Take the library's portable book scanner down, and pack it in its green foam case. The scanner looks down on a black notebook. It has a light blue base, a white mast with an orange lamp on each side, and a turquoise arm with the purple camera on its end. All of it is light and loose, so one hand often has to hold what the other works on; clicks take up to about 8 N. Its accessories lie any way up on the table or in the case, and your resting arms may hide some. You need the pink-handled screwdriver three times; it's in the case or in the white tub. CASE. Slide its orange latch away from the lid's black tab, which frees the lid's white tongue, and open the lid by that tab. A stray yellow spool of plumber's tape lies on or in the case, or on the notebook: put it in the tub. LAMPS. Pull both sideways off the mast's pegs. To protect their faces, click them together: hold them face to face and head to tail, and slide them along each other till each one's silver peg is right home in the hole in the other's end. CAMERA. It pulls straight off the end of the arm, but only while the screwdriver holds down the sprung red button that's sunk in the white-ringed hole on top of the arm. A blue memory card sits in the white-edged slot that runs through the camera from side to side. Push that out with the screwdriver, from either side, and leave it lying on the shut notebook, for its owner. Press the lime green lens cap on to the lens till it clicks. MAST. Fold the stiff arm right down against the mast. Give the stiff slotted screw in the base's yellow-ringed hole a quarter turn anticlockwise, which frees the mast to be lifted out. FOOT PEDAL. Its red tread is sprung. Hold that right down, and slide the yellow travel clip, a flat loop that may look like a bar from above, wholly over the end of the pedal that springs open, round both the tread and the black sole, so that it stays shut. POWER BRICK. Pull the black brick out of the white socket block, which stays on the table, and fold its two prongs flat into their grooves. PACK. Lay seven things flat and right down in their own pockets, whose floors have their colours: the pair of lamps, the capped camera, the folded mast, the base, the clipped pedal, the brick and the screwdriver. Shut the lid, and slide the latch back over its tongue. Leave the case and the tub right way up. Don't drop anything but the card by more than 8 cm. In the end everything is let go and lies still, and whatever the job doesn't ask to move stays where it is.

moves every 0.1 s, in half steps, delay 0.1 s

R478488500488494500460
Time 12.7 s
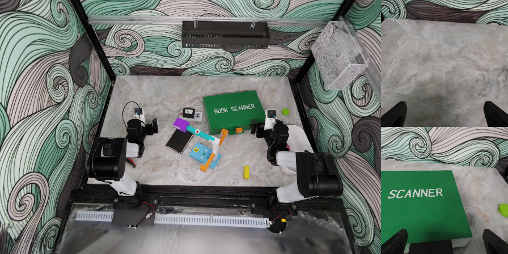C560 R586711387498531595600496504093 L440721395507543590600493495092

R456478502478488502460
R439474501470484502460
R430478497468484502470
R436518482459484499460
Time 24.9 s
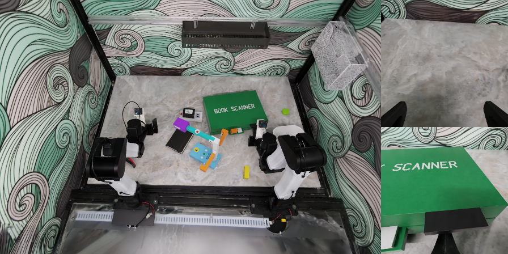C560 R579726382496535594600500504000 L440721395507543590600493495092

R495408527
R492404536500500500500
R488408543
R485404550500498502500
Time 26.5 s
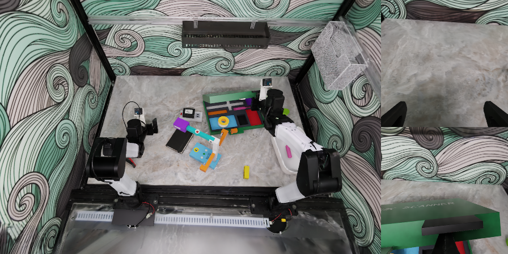C560 R576685408497537593600499503000 L440721395507543590600493495092

R477434582529498503500
R475434586531498502500
R476440588533498502500
R476446588533498502500
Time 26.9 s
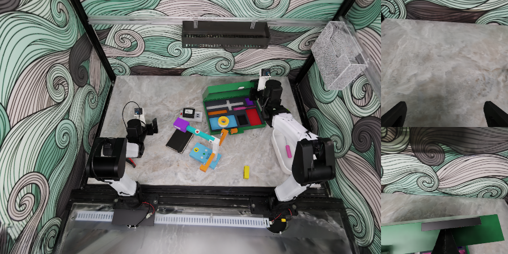C560 R575679419497529596600500503000 L440721395507543590600493495092

R479458563527498501500
R478464559525498501500
R480468557523500502500
R477468561525498501500
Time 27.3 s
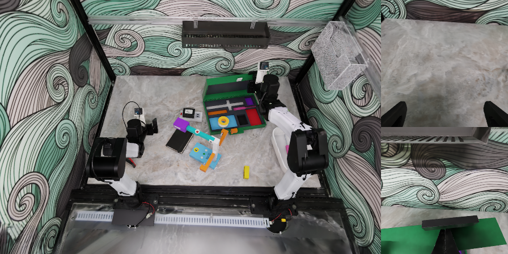C560 R573675428497521598600500503000 L440721395507543590600493495092

R480472546521498502500
R481476538518498501500
R482478534516498501500
R480480536516498501500
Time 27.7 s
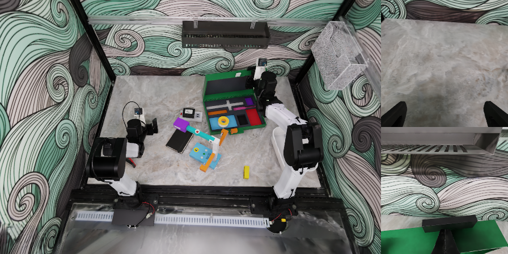C560 R573674434497515599600500503000 L440721395507543590600493495092

R480482534516498501500
R482484534514498501500
R482486532514498501500
R482488532514498501500
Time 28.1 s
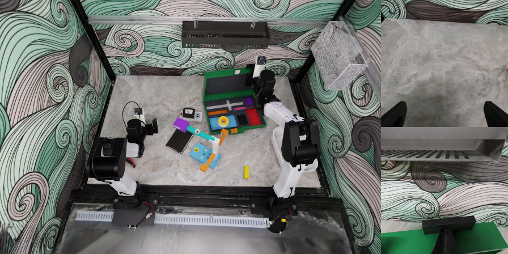C560 R572673438497511599600500503000 L440721395507543590600493495092

R483490528513498502500
R482490522510498500500
R483492515508498500500
R482492513508498500500
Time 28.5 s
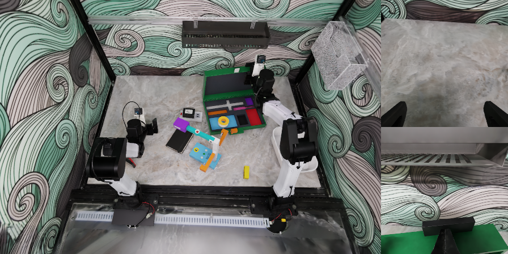C560 R572673440497509600600500503000 L440721395507543590600493495092

R484492513508498500500
R482492513508498500500
R483494509506498501500
R487494505
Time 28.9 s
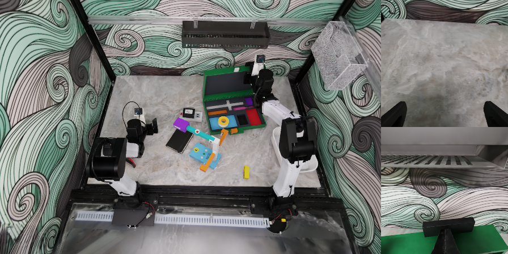C560 R572673441498507600600500502000 L440721395507543590600493495092

R488496502
R494498501
hold
hold
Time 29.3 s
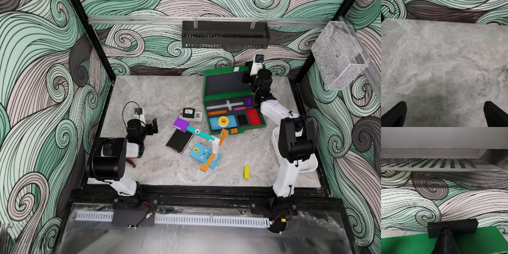C560 R570672441498505600600500502000 L440721395507543590600493495092

hold
R498502470
R499500439
R500502435496498501500
R491512428482500499514
R481526430469502500507
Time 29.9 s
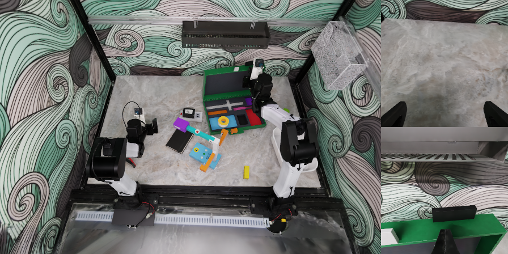C560 R569673436496506600600500504002 L440721395507543590600493495092

R485534442469502500500
R485552442462506501505
R489570443453510501510
R486586435443510500516
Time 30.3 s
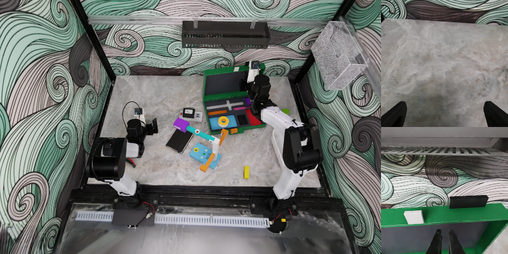C560 R563675429493516599600500507011 L440721395507543590600493495092

R482590428439510499511
R484584426439512499515
R488574425441514499510
R488564425443514500515
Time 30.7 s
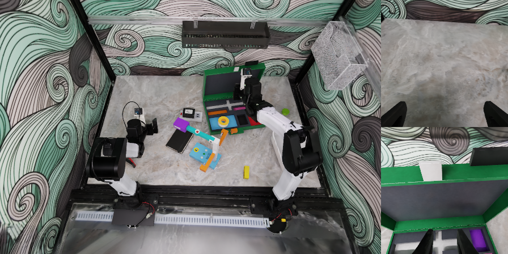C560 R557688422494542591600501507031 L440721395507543590600493495092

R488564425443514498511
R490570423443514498516
R489580421440514497510
R489596419436514494515
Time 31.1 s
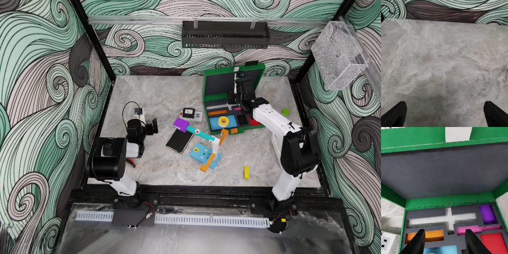C560 R550693414494560580600504505051 L440721395507543590600493495092

R490606416433512492510
R490606414431512490516
R491598410433512492511
R490588412436510494515
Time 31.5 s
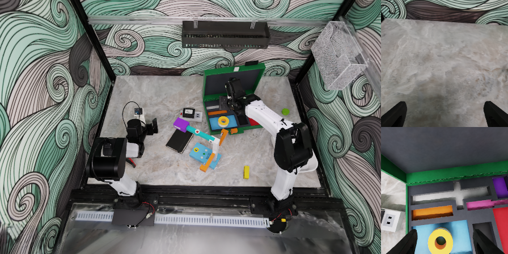C560 R544704407496579562600504502071 L440721395507543590600493495092

R492578414440510495510
R497566421448508493505
R506560436458508494500
R515554448468508492500
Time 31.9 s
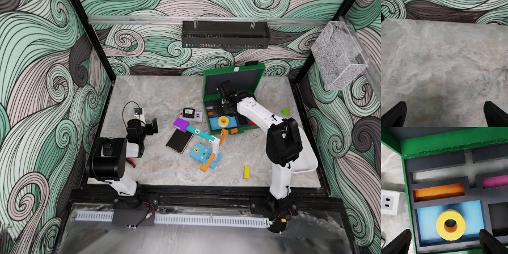C560 R539713400496590543600504500083 L440721395507543590600493495092

R517548460474508493500
R518542466479506494500
R516536468480506493500
R515532471482506493500
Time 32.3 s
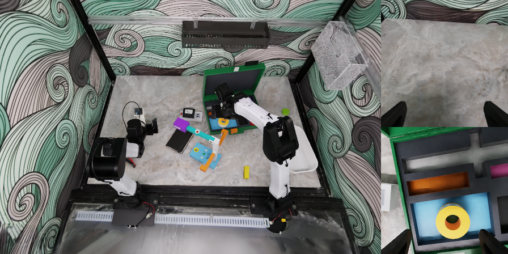C560 R538719398497593537600503499083 L440721395507543590600493495092

R517532472482506493500
R515532473484504493500
R515528473485504495500
R515522473487504494500
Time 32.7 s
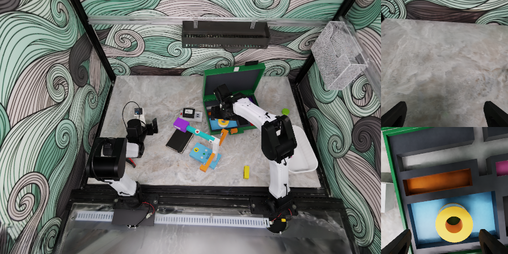C560 R538722397498594534600503498083 L440721395507543590600493495092

R518518474487504494500
R518518474489504494500
R518518474489504494500
R518518474488504492500
R518518474488504492500
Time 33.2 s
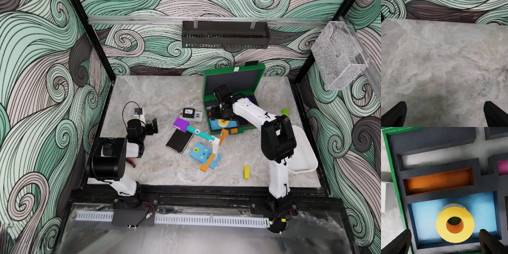C560 R538722397497594534600504498083 L440721395507543590600493495092

R518516476489504494500
R515514481491502494500
R512510488495502495500
R507504497
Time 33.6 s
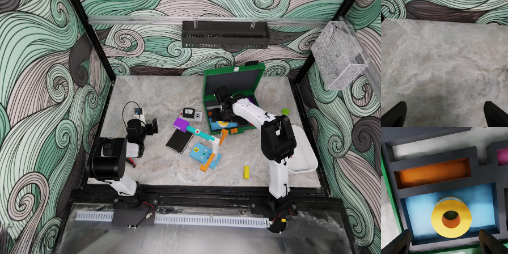C560 R539724394499596529600502497083 L440721395507543590600493495092

R504500501
R503498504
R501498504
R501498504
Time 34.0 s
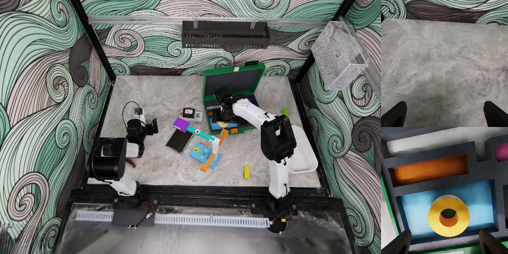C560 R540725394501596528600500497083 L440721395507543590600493495092

hold
hold
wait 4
R506510509
R512518512
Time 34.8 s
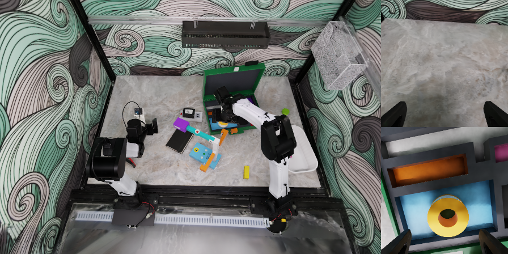C560 R540724394501596529600500496083 L440721395507543590600493495092

R514520512500502500500
R510526510
R508524513
R507524513
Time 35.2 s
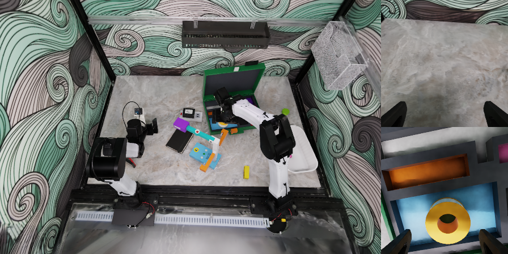C560 R540727395501596529600500496083 L440721395507543590600493495092

R506516509
R505516507
R505516507
R506520509
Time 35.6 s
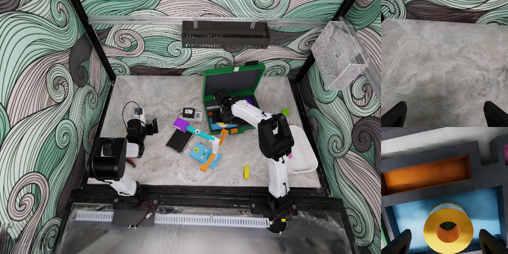C560 R540730396501596529600500496083 L440721395507543590600493495092

R508522509
R507518507
R507510505
R507504505
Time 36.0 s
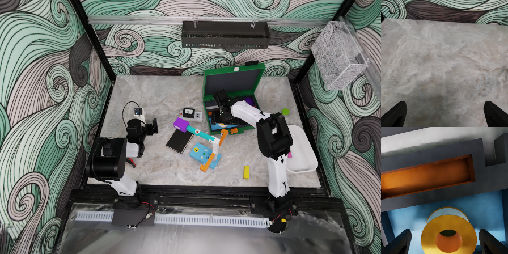C560 R540732396501596529600500495083 L440721395507543590600493495092

R507502505
R507504503
R507504503
R502504502
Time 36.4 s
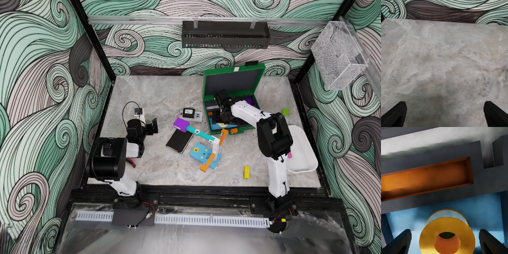C560 R541732397501596529600500495083 L440721395507543590600493495092

R500502500
hold
hold
hold
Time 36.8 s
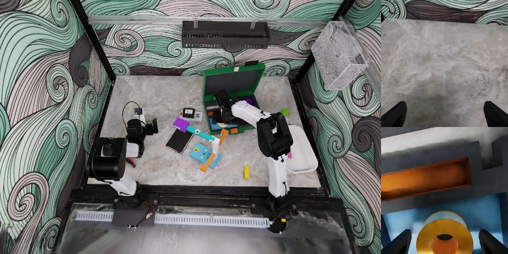C560 R541733397501596529600500496083 L440721395507543590600493495092

R498500498500500500461
R498500498500500500461
R498500498500500500480
R500500498500500500488
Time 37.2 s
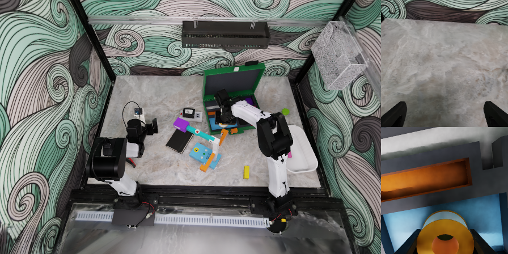C560 R541733397501596529600500496057 L440721395507543590600493495092

R500500500500500500488
R500500500500500500488
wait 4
R509470496
R521440492
R551414478
R580386469
R601372463
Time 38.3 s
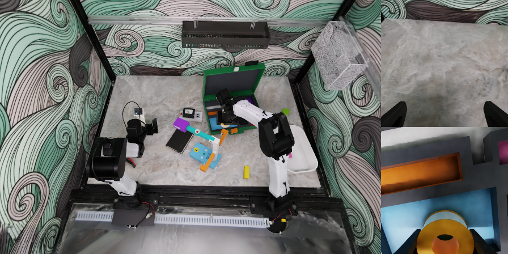C560 R545730395503596527600498496057 L440721395507543590600493495092

R608378455
R597408451
R583434452498492500490
R573448454496492499490
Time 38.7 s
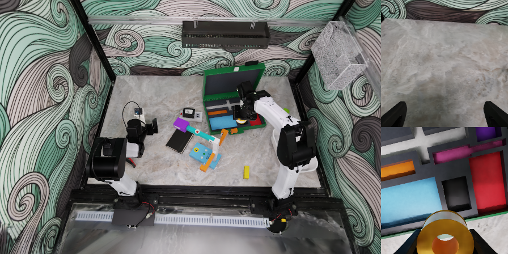C560 R563714391503595530600499492057 L440721395507543590600493495092

R571454456498492500490
R574452458500492500490
R577452457502494502490
R549460468502492502490
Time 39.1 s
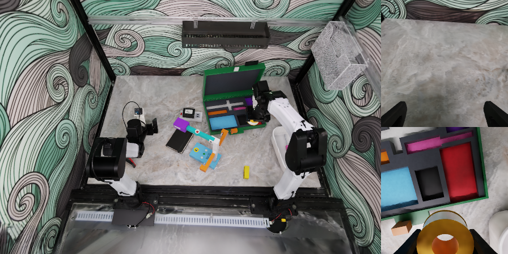C560 R576710386504596527600498493057 L440721395507543590600493495092

R547468469502492502490
R555474465502492502490
R566476459503492504490
R551472470505496503490
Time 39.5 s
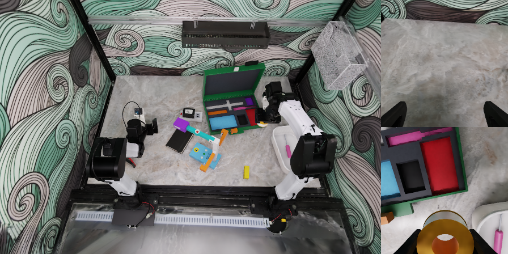C560 R586708381504597526600498494057 L440721395507543590600493495092

R550476472506494501490
R550484472506492501490
R563492466505492503490
R549484481509494502490
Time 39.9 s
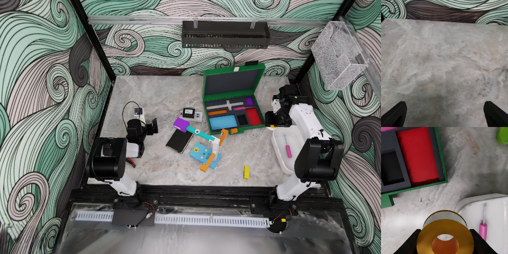C560 R597709376504597524600498493057 L440721395507543590600493495092

R548488485510492500490
R548494485512490500490
R555498480511492502490
R548492487510494500490
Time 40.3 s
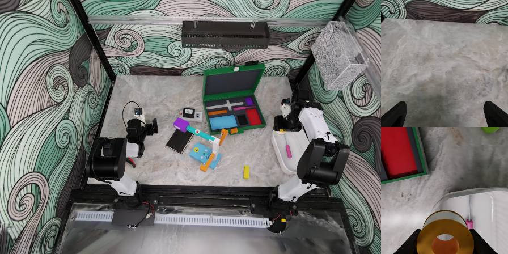C560 R607712372503597523600498493057 L440721395507543590600493495092

R536492495512492500490
R524494500512490500490
R522498496511492502490
R522496496510494500490
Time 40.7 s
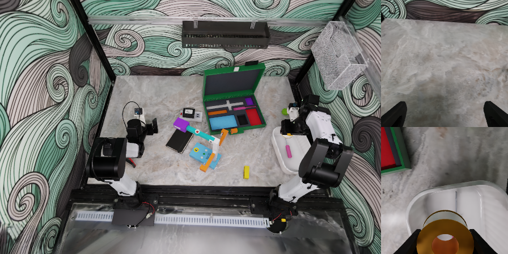C560 R615714369503597524600498494057 L440721395507543590600493495092

R518492501510496500490
R511492502510494500490
R509490504511494502490
R511492502509496502490
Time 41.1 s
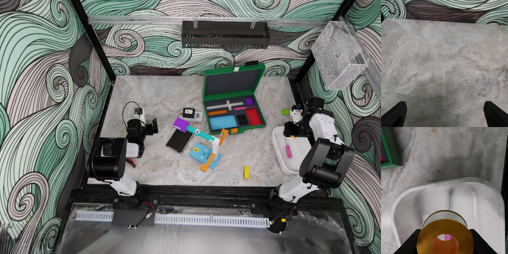C560 R618716368503597525600498495057 L440721395507543590600493495092

R511492502509496502490
R508494500507496503490
R502494502507496503490
R496494503507498503490
